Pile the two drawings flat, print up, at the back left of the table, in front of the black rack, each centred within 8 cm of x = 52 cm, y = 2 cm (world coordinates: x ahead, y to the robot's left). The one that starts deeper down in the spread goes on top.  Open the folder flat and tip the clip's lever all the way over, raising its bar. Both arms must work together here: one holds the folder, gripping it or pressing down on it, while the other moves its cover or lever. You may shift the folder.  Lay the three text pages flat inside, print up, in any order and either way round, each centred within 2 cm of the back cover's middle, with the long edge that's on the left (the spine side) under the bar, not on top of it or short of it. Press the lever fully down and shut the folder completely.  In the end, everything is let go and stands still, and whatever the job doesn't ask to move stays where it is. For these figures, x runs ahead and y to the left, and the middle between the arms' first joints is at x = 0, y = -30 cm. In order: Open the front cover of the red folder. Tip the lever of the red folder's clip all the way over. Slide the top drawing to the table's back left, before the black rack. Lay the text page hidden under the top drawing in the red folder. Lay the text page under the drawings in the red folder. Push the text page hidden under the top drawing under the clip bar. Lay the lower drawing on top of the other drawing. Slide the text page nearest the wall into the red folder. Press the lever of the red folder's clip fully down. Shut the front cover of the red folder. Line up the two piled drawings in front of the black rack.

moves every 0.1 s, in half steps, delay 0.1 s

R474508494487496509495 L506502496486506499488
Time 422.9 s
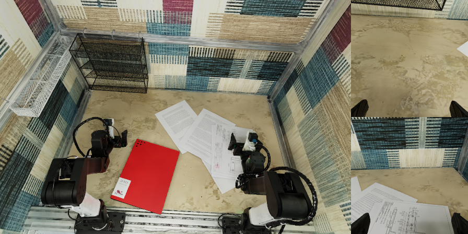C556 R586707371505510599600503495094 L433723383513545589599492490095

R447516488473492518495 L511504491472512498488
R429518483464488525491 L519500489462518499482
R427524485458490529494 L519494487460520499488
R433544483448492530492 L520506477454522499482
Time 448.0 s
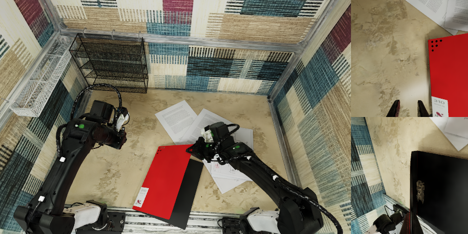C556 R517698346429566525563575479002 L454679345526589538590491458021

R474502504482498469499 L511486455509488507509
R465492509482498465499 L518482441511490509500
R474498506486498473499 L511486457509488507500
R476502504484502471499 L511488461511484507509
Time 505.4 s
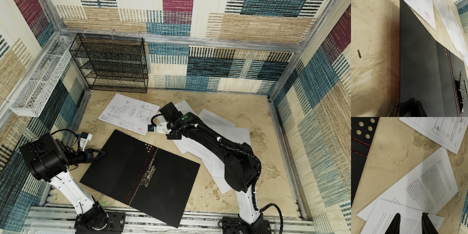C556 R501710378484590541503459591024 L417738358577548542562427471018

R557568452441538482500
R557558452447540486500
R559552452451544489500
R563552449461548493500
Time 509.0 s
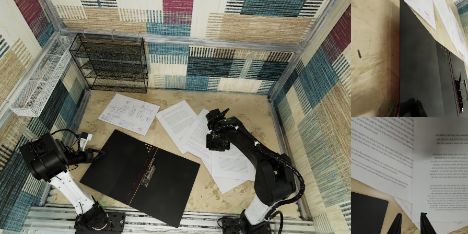C556 R552719357501599512600501490021 L417738358577548542562427471018

R505520486492502499500
R503514490494502498500
R502510494
R502508498
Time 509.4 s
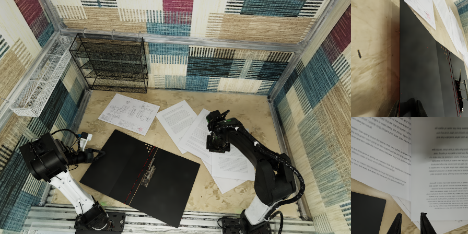C556 R553721356501600510599500489021 L417738358577548542562427471018

R500508498
R500506498
R502506498
R500506498
R500506500
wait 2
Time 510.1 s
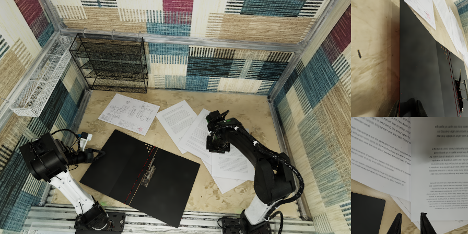C556 R553721355501600509599500489021 L417738358577548542562427471018

hold
hold
R502520500496498500500
R502544502492498501500
R504564502488498501500
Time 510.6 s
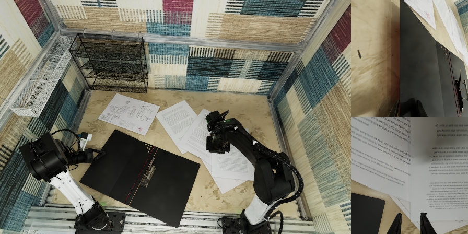C556 R553724355502600507599499489021 L417738358577548542562427471018

R504566504488498503500
R501544508494498504500
R499532510498496504500
R497528510498496504500
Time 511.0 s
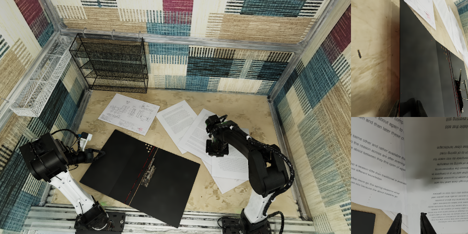C556 R554733355502600501599498488021 L417738358577548542562427471018

R498532506496496502500
R500532504494496502500
R500520502
R498514502
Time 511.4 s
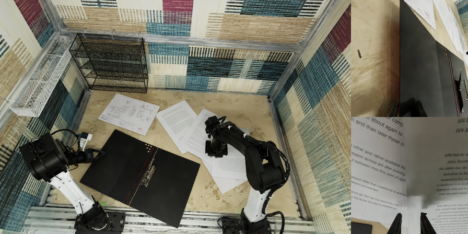C556 R554738356501600498599499488021 L417738358577548542562427471018

R498512502
R498514500
R500518500
R500518500
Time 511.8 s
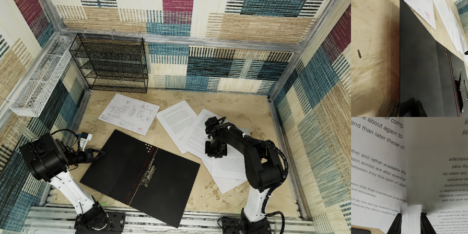C556 R554740356501600499599499488021 L417738358577548542562427471018

R500516500
R500510500
R500508500
R500506500500496500479
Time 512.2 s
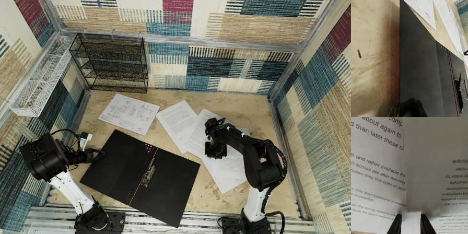C556 R554741356501600499599499488021 L417738358577548542562427471018

R500506500500496500479
R500506500500496500492
R500506498500498500493
R500506500500498500493
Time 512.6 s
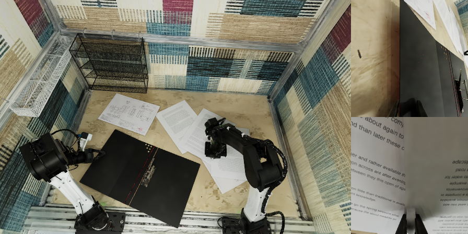C556 R554741356500600499599500489008 L417738358577548542562427471018

R500506498
R500504498
R502504498
R502504498
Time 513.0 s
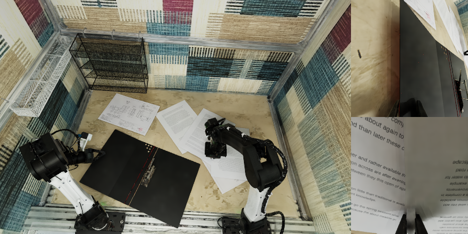C556 R554741356500600499599500489008 L417738358577548542562427471018

R502504496
R502504496
R502504496
R502504496
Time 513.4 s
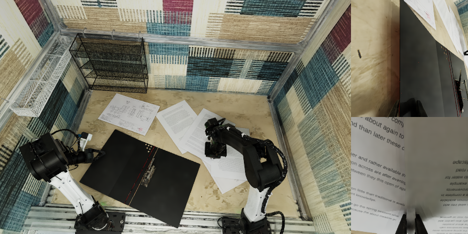C556 R554741356500600499599500489008 L417738358577548542562427471018

R502504496
R502504496
R502504496
R502504496
R502504496
R504482496
R506460496
R506438500
R508418497
R506424502
R502436504
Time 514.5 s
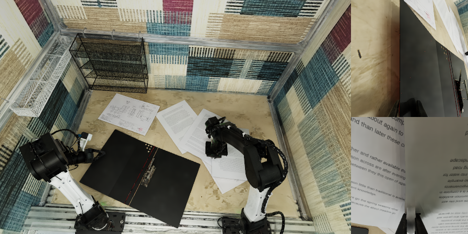C556 R555737356501600497600499491008 L417738358577548542562427471018

R502452502
R502460502
R500460506506502502493
R499460508506502502493
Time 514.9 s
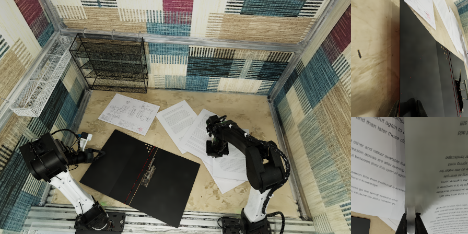C556 R555736355501600495600499491008 L417738358577548542562427471018

R499464510506502504493
R499476508
R500492502
hold
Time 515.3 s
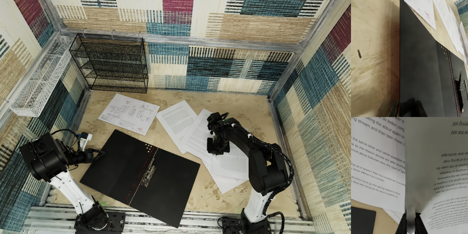C556 R555731356500600499600500490008 L417738358577548542562427471018

hold
hold
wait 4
R475490490500504500493
R450478477500508500493
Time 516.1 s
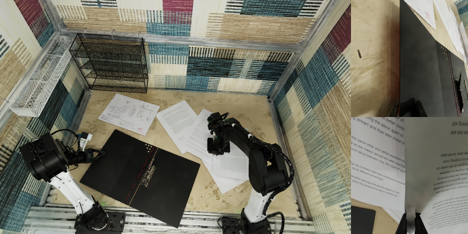C556 R555731356500600498599500490008 L417738358577548542562427471018

R446474474500508500493
R437468466500510500493
R437462462500516500493
R449464465502516500493
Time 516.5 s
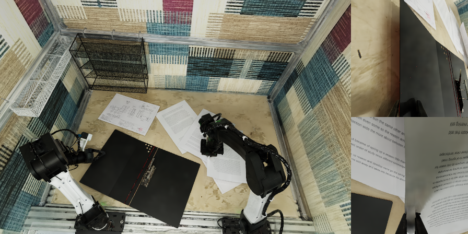C556 R545728352500600498599500487008 L417738358577548542562427471018

R447468458502516500493
R446474448500518498493
R448480448500518498493
R446486440500518500493
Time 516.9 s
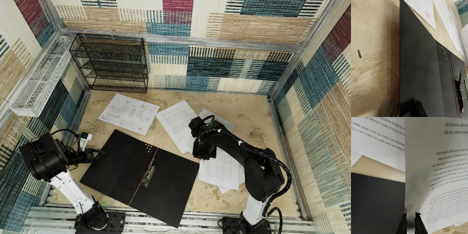C556 R535724345500600498599500483008 L417738358577548542562427471018

R449490437502518500493
R453492437502518500493
R453500431500518498493
R453504429498520498493
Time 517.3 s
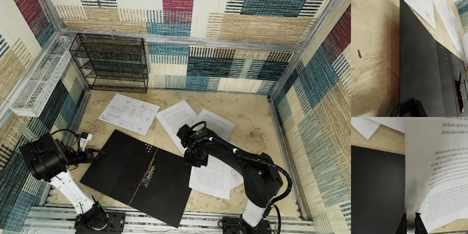C556 R525723336499600499598501478008 L417738358577548542562427471018

R457506433498520498493
R455506433500520498493
R451508433500520498493
R453510437500520498493
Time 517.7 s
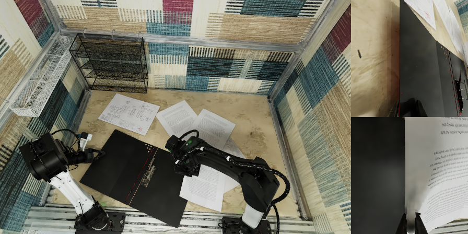C556 R518723326500600499596500473008 L417738358577548542562427471018

R444516446500520498493
R437522456500518498493
R433526467500516498493
R428534475500514498493
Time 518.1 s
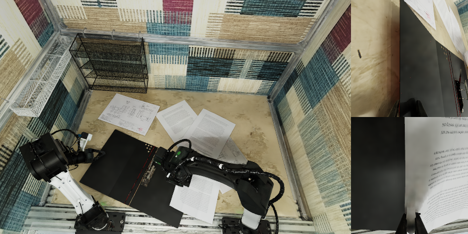C556 R507724317500600499594500467008 L417738358577548542562427471018

R424538481500512498493
R429538489502510498493
R427540491502508498493
R425542493502508498493
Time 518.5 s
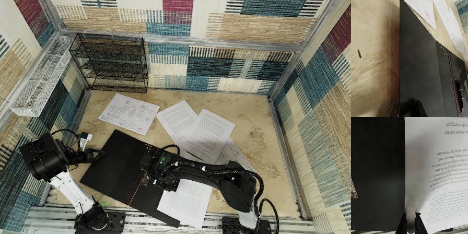C556 R496728314500600498593500464008 L417738358577548542562427471018

R432538497502506498493
R440538504
R447538512
R467530510500502494493
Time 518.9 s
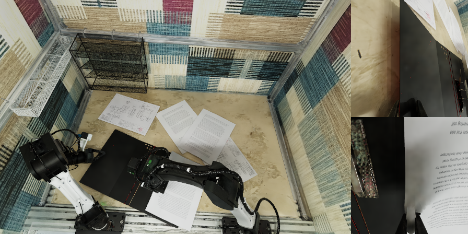C556 R482733315498600499592502462008 L417738358577548542562427471018

R472526508499502492493
R478524506497502490493
R482520505499502492493
R486522503499500492493
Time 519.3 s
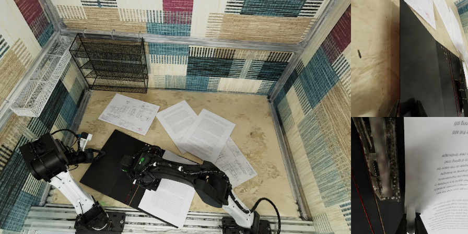C556 R476734318497600500592503461008 L417738358577548542562427471018

R494522500497500490493
R488518503497500490493
R494520500499500490493
R500520498497500490493
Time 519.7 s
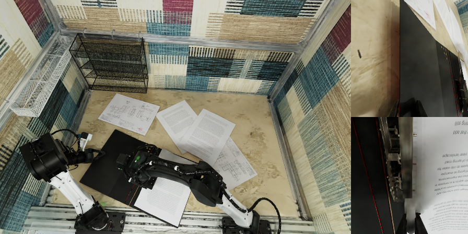C556 R472734320496600500592503461008 L417738358577548542562427471018

R502520498497500490493
R498520500499500490493
R494520498499500492493
R492520501499500492493
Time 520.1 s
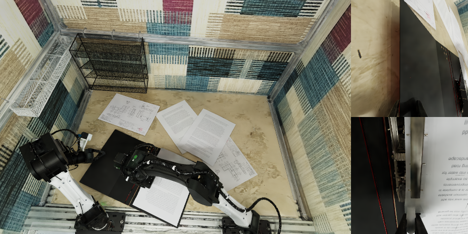C556 R471734320498600499592502461008 L417738358577548542562427471018

R496520500500500494493
R496520500
R500518498
R500518498
